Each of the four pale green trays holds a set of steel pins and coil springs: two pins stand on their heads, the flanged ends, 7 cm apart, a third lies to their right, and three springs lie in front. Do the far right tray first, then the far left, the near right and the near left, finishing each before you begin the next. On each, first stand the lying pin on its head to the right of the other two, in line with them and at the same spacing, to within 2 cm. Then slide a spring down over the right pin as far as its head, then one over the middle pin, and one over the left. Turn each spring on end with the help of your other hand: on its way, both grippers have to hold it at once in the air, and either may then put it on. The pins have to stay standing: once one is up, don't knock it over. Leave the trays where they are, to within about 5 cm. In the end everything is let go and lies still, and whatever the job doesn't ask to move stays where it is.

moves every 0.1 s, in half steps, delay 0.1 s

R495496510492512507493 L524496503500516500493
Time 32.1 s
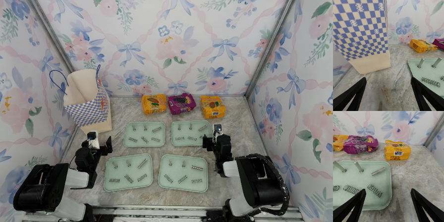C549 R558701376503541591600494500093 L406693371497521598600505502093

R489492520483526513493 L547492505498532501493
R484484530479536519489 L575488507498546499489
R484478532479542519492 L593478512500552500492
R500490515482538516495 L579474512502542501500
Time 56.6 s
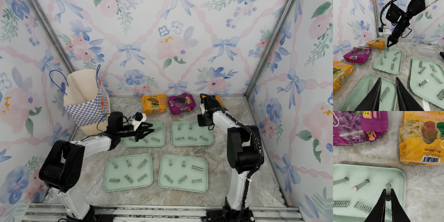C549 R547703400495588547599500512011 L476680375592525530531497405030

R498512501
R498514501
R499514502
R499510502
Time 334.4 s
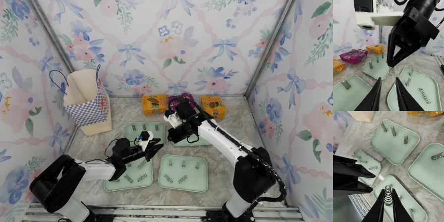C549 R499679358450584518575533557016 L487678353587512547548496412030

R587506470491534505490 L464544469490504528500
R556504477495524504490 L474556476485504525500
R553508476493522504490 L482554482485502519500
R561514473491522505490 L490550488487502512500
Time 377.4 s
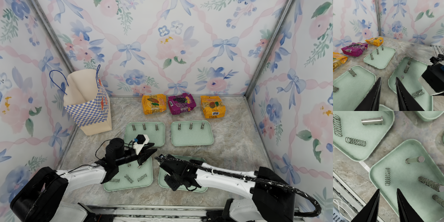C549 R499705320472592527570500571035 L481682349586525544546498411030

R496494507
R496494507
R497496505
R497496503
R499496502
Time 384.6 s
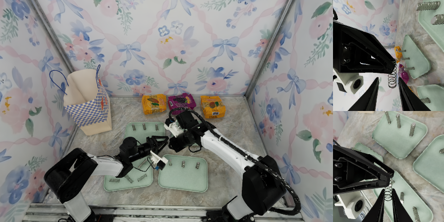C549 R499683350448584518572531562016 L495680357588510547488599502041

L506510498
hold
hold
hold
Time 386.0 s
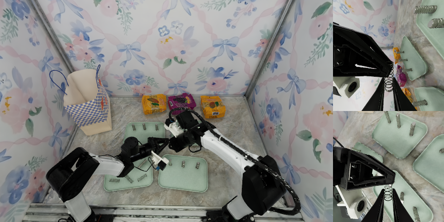C549 R499683350448584518572531562024 L496682357588512546487599499017

L500500500
hold
hold
R500492500 L500500500465496481490
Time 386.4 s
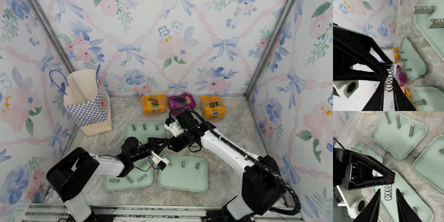C549 R499683350448584518572531562032 L496682357588512546487599499017

R501484502 L500498500430492462490
R498474507 L500498500403488448490
R495464512 L500498500388486440490
R491464517 L500498500380486436490
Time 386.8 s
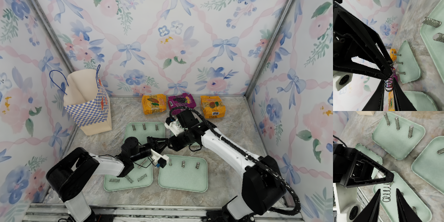C549 R499680351448583519572531562032 L496682357588512546502596471017

R489478518 L499498498383488437490
R493492511495498497500 L499498498408490450490
R492500507493498496500 L499498498415490453490
R492500507495498497500 L499498498420492457490
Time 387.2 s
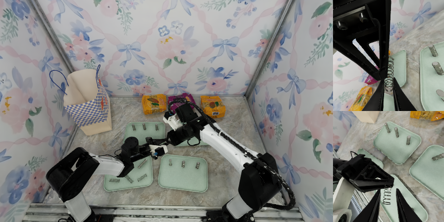C549 R497676355447583520572531562032 L496682357588512546528566430017

R491498511 L499498498420492455490
R493500506 L499498498440494466490
R492500507 L499498498428492461490
R490500509 L499498498415490453490
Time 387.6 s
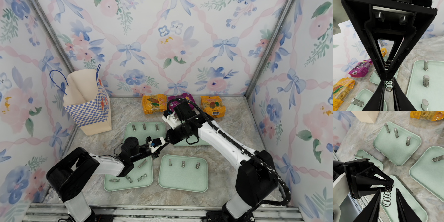C549 R496676357448583520572531562032 L496682357588512546541532414017

R492500509 L499498498427492459490
R493502506 L499498498450494473490
R495502504 L499498498473498485490
R494500502 L499498498487498491490
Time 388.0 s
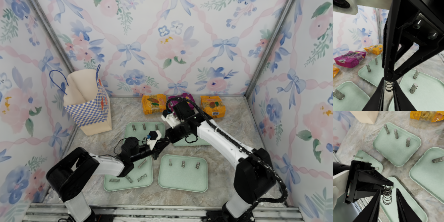C549 R495677358448583520572531562032 L496682357588512546547497412017

R494500502 L501496498494500493490
R496498499 L499496498
R496498499 L499496498
R496498499 L499496498
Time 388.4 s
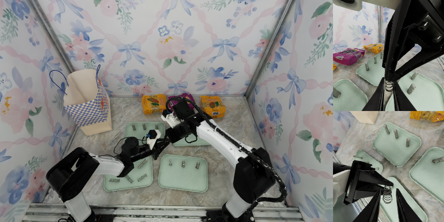C549 R495677358448583520572531562032 L496683357588512546547491412017

L500496500
hold
hold
hold
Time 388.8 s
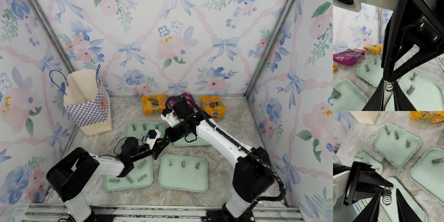C549 R495676359448583519573531562032 L496682357588511546547491412017

hold
hold
hold
hold
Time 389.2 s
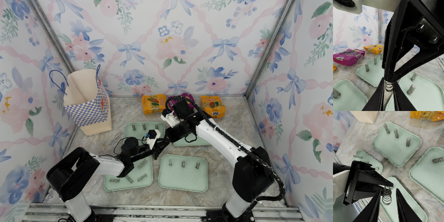C549 R495677358448584519573531561032 L496682357588511546547491412017

R500500500500500500467
R500500500500500500467
R501500502500500500484
R501500504501500498484
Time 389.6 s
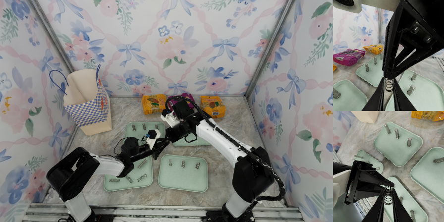C549 R495676358448583518572532562016 L496682357588511546547491412017

R501502504501500498484
R502502501 L497500497499500502515
R502502501 L494500495499500502515
L472500483499500502513
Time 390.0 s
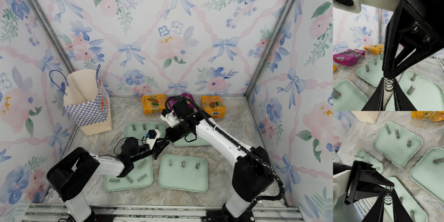C549 R494676358448583518572531562016 L496682357588511546547491412024

L448498474
R511510495494508500490 L429488465502500506500
R519520488490516501490 L423472465506502507500
R524524482485520500490 L433472464507504508500
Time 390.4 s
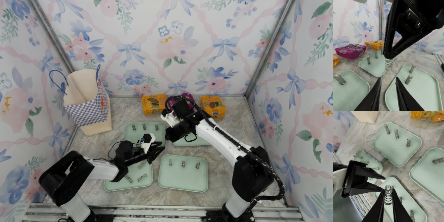C549 R495677358448584518572531561016 L488685352587515547549491413030

R536538473482524501490 L435484457503506511500
R545538470484528503490 L432498454498508515500
R543534470487526504490 L437504456496508514500
R532534474489526505490 L449506463496508514500
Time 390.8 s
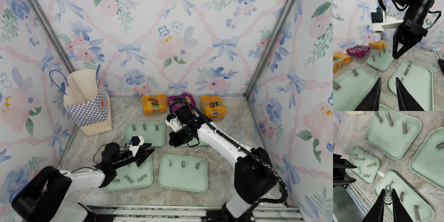C549 R500685354452587514579535551016 L476680348586517548550496413030

R518532484492524507490 L464512465496508514500
R512534486493522506490 L472514469493508512500
R510528491493520506490 L475510472495506510500
R509518495497516505490 L481508479494506508500
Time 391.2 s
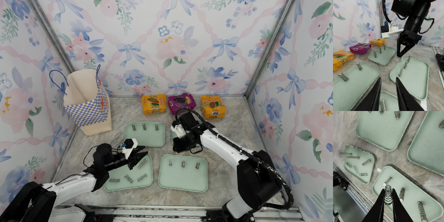C549 R504692350454588513583538540016 L469680344586521547549499413030

R504510499497516505490 L489508483495506506500
R501510498497516505490 L496506487497504505500
R501510498495516506490 L498504488
R501514496495516504490 L499498490
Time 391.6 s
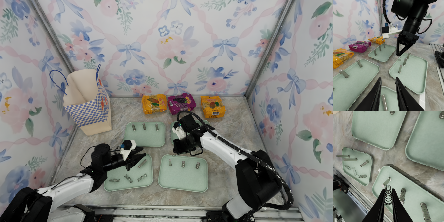C549 R504695350454588513585540534016 L468682343585524546548499412030

R500516494495516504490 L498496492
R500518494492516502490 L498496494
R503514495494512502490 L501498496
R501508496496510501490
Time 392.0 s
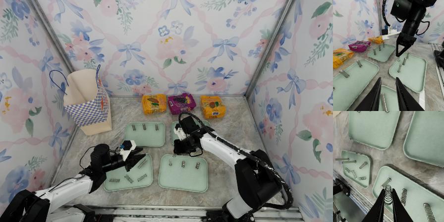C549 R505697349454588514587541528016 L467681342586525546547499412030

R501508496498506501490
R500508494
R502510493
R502510491
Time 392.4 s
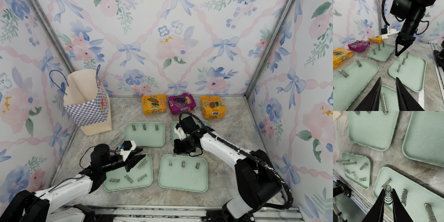C549 R505697350454588515587542526016 L467682342586525545547499412030

R500506492
R499500496
R498496499
R498496499
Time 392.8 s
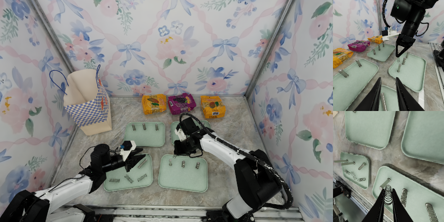C549 R505698349454588514588542524016 L467682342586525545547499412030

R499496498
R499496498
R500496500
hold
hold
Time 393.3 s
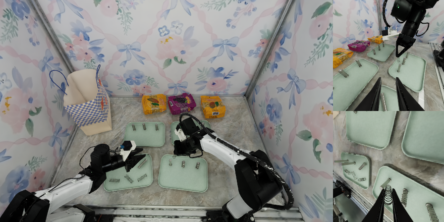C549 R505698349454588514588542524016 L467682342586525545547499412030

hold
R495498497
R490498495
R487496491
R485496492
R486496494
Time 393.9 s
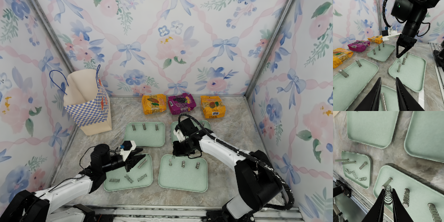C549 R503698348454588514587542525016 L467682342586525545547499412030

R486496494
R491498497
R496498501
hold
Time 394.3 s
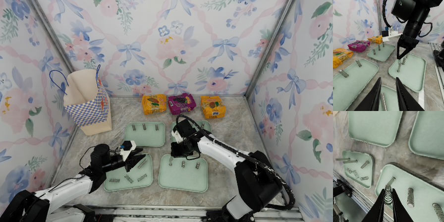C549 R501697346454588514587542525016 L467682342586525545547499412030

R501498504
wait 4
R498498501
R495498497
R494498495500498500490
R491500492
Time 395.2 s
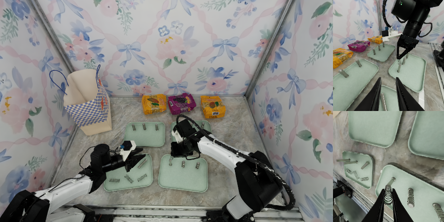C549 R501697346454588514588542524016 L467681342586525545547499412030

R491500490500494500490
R489500491
R491500492
R494500495
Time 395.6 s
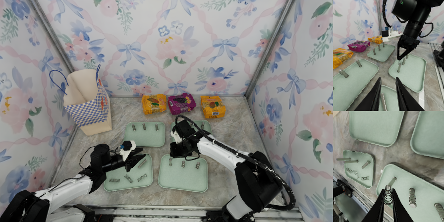C549 R500697346454588514587542525016 L467681342586525545547499412030

R497500497
hold
R497500497
hold
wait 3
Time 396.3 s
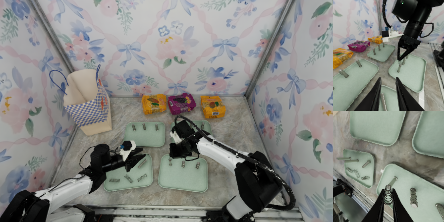C549 R500697345454588514587542526016 L467681342586525545547499412030

hold
R498502499508484498490
R493502498515470495490
R493502496523458493490
R491502497527452492490
R493502498529448491490
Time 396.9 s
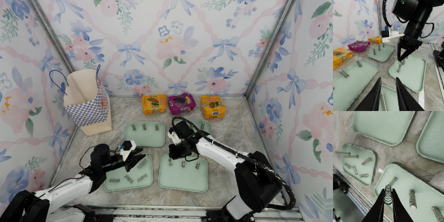C549 R499697345454588513584538539016 L467681342586525545547499412030

R495502497529448491490
R497502497531446491490
R497504497530446489490
R496504495530446489490
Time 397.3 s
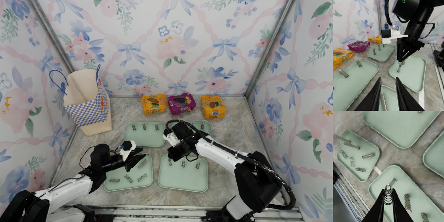C549 R498697344453587513572529563016 L467681342586525545547499412030

R496504495530446489490
R498504494531446491490
R500504494531446491490
R500504492531446491490
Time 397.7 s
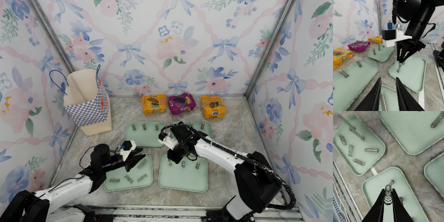C549 R497697343453587513554516583016 L467681342586525545547499412030

R500506492530446489490
R500508494520460492490
R503510497513476494490
R503516497505488496490
